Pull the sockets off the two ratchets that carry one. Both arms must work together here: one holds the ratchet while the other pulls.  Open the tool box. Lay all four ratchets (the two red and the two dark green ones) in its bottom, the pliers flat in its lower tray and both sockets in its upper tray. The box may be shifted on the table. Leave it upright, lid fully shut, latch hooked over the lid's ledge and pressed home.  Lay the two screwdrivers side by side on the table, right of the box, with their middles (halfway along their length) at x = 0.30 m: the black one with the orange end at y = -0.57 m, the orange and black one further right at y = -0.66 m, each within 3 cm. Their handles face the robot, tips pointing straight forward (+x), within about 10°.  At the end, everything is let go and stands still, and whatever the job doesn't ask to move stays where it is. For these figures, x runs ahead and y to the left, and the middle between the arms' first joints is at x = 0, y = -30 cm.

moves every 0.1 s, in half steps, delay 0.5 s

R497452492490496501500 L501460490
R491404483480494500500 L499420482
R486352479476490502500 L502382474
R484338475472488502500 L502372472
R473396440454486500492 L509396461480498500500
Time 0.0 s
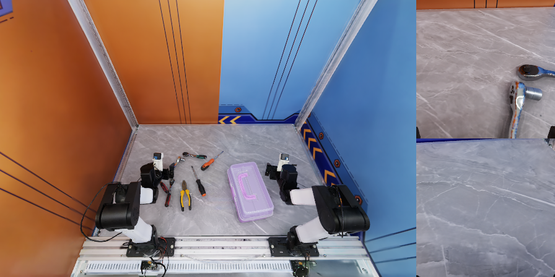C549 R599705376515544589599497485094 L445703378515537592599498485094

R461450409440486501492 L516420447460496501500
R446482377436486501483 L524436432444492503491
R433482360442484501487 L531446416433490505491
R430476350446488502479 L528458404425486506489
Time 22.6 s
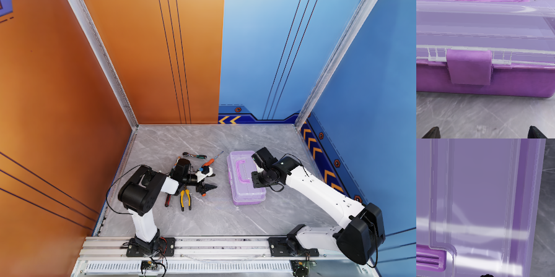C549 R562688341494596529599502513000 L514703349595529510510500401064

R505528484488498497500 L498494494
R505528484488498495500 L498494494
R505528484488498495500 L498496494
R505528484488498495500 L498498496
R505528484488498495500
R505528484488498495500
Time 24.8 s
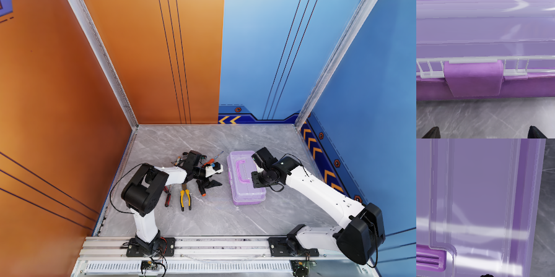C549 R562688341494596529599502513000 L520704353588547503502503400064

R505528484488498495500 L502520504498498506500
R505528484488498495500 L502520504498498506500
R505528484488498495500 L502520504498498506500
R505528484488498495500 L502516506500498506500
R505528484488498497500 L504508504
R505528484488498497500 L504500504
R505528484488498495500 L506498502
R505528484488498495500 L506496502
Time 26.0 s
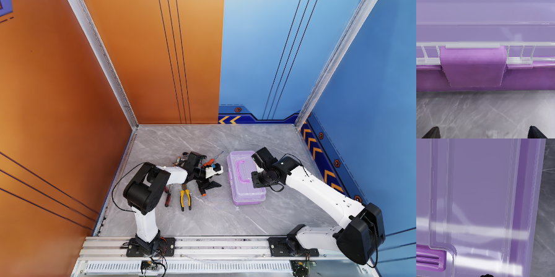C549 R562688341494596529599502513000 L520708353587550503503501400064

R505528484488500497500 L504496502
R505528484488498497500 L524500504
R505528484488498497500 L542506503
R505528484488498495500 L556508505
R505528484488498495500 L560506507
R505528484488498495500 L551496514502496496500
R505528484488498495500 L545488518502494494500
R505528484488498495500 L539484517504494494500
R505528484488498497500 L537484515504496494500
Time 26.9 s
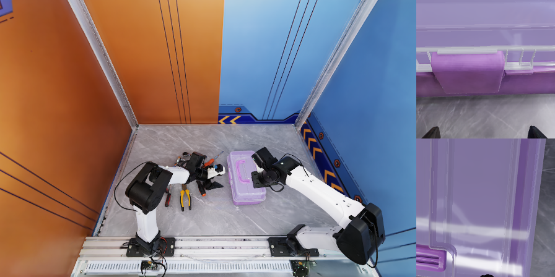C549 R562688341494596529599502513000 L523709352586551501501501400064

R505528484488498497500 L535482513504498494500
R505528484488498495500 L531478511507500493500
R505528484488498495500 L527470510507500491500
R505528484488498495500 L525468510509502489500
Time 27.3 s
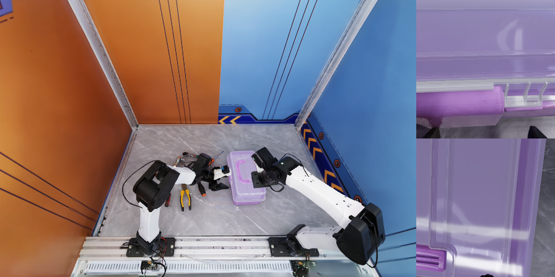C549 R562688341495596529599502513000 L530711352585552501501500400064

R505528484488498497500 L525468510509502489495
R505528484488498497500 L523468510509502489495
R505528484488498495500 L523468508509504489490
R505528484488498495500 L524468506509504489490
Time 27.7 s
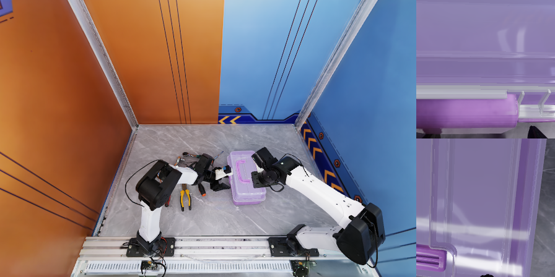C549 R562688341495596529599502513000 L531713352584554502503498400064

R505528484488498495500 L524468506509504489490
R505528484488498497500 L524468506507504489490
R505528484488498497500 L524468504507504487490
R505528484488498495500 L524468504507504487490
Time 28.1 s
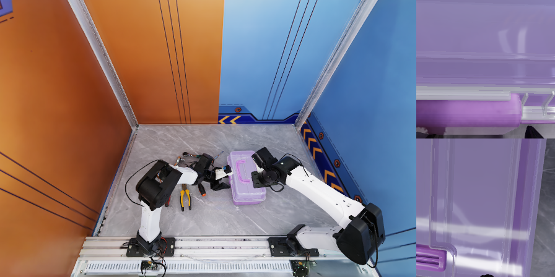C549 R562688341495596529599502513000 L531713353584554503504498400058

R505528484488498495500 L524468502507506487490
R505528484488498495500 L524468502507506487490
R505528484488498497500 L524468502507506487490
R505528484488498497500 L524468500505506486490
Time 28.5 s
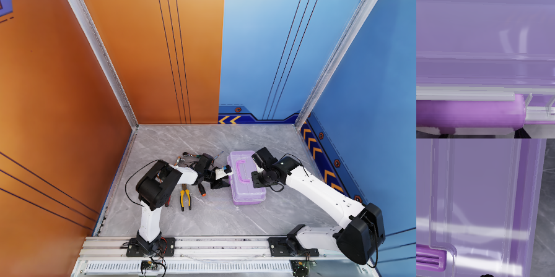C549 R562688341495596529599502513000 L531713353584555503505499400043

R505528484488498495500 L524468502507506487490
R505528484488498495500 L524468506507504487490
R505528484486498495500 L521468508509504487491
R505528484486498497500 L521468510509504487493
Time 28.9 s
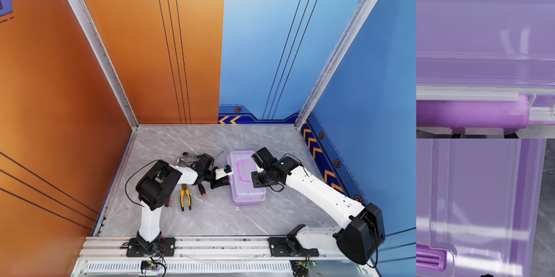C549 R562688341495596529599502513000 L531713353584555504505499400028

R505528482486498495500 L521468512509502487494
R505528482486498495500 L521468514511502487495
R505528482486498495500 L519468516511502487500
R505528482486498497500 L519468518511500487500
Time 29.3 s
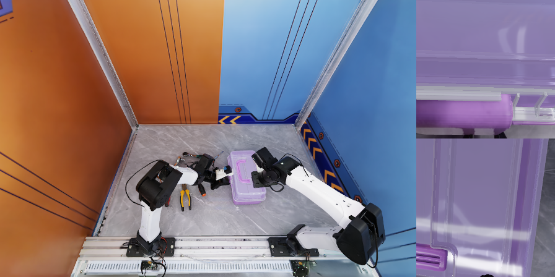C549 R562688341495595529599501513000 L531714352584555502504498400014

R506528480486498497500 L519468518511500487500
R506528480486498495500 L519468518511500487500
R506528480486498495500 L513468517512500501500
R505528482486498497500 L505468516511502515500
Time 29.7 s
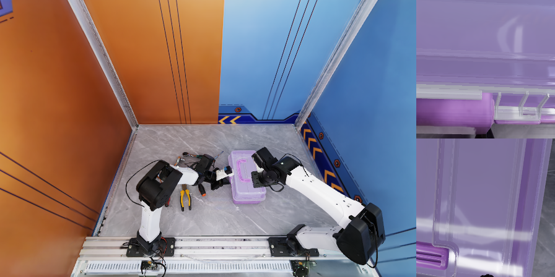C549 R562688342495595530599501513000 L532714351584554501503497400000

R505528482486498497500 L497468518510500529500
R506528480486498497500 L491468517511500537500
R506528480486498495500 L483468515513500539500
R506528480486498495500 L479466514513500539500
R506528480486498495500 L481458513512498523500
R506528480486498495500 L483452511511498509500
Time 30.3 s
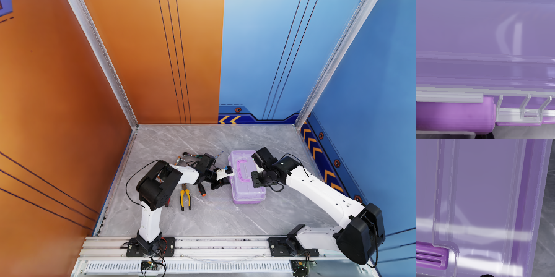C549 R562688342495595530599501513000 L532714351581558499502496400000

R506528480486498495500 L487454509511498487500
R506528480486498495500 L491460507508498471500
R508528481486500495500 L492472503505500458500
R508528481486500495500 L498476498502502448500
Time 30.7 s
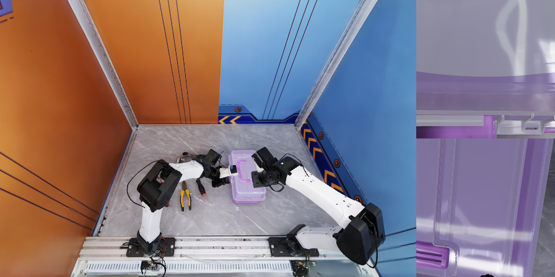C549 R562688342495595530599502513000 L531713352568573498501497400000

R508528481486500495500 L508470499503502442500
R508528481486498495500 L516462501505502436500
R508528481486498495500 L518460501505504438500
R508528481486498495500 L516466501505504442500
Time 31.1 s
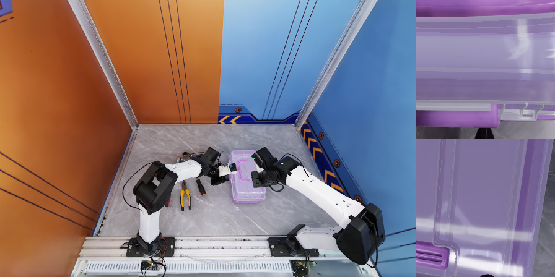C549 R562688342495595530599502513000 L530709353570572502502501400000

R506528480486498495500 L512478501504504452500
R506528480486498495500 L508482499503504460500
R506528480486498495500 L506482498502504470500
R508528481486500495500 L504482498502504476500
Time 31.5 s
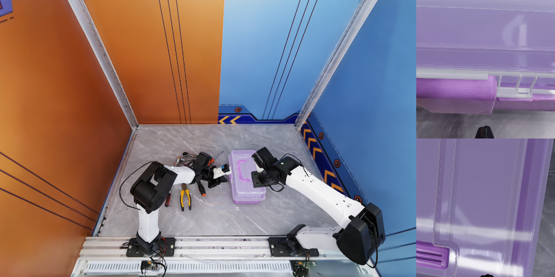C549 R562688342495595530599502513000 L528709353585552504504501400000

R508528481486500495500 L500486496501502484500
R508528481486500495500 L498492494499502490500
R508528481486498495500 L498492494500502494540
R508528481486498495500 L498494494500502494540
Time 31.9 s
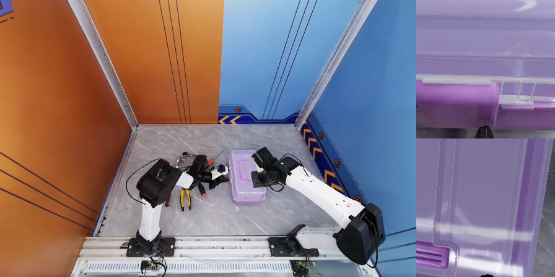C549 R562688342495595530599502513000 L531709354594534504504501400000

R508528481486498495500 L499496492498504496540
R506528480486498495500 L497498490498504496525
R506528480486498495500 L497502490496502498515
R506528480486498495500 L497502492
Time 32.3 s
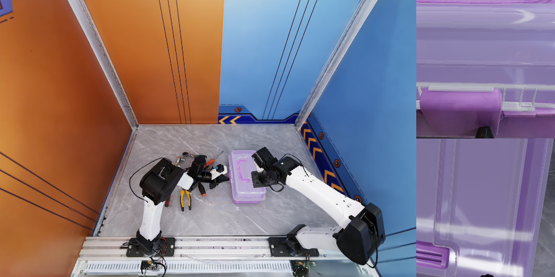C549 R562688342495595530599502513000 L531708354596528504504502400009

R508528481486500495500 L497502492
R508528481486500495500 L497502492
R508528481486500495500 L497502492
R508528481486498495500 L473494492498502496500
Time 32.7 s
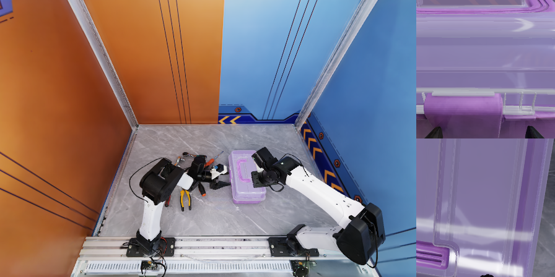C549 R562688342495595530599502513000 L531707354596526504503503400061

R508528481486498495500 L454488492497502492500
R508528481486498495500 L454486492499502492500
R506528480486498495500 L456476496500502494500
R506528480486498495500 L464466493504504494500
R506528480486498495500 L463464491504504496500
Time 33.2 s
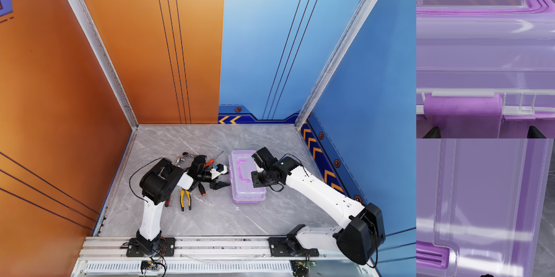C549 R562688342495595530599502513000 L531707354597526504503503400064

R508528481486500495500 L465474491
R508528481486500495500 L469486487500504502500
R508528481486500495500 L473492486498504506500
R508528481486498495500 L473494484497504508500
